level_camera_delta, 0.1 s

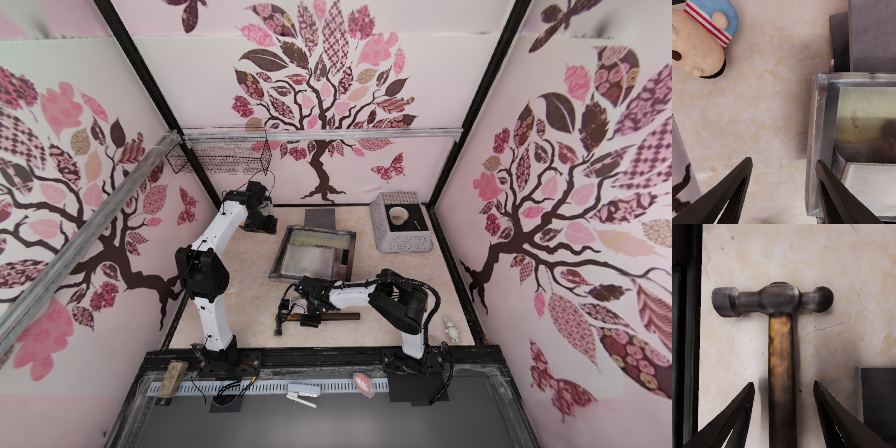R -131 875 287, -48 88 -2, -2 2 100, 63. L -291 718 572, 4 96 26, 99 0 -15, 68. Camera 899, -1 76 65, 100 1 0

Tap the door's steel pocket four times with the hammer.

R494505499500499501499 L500500500500500500501
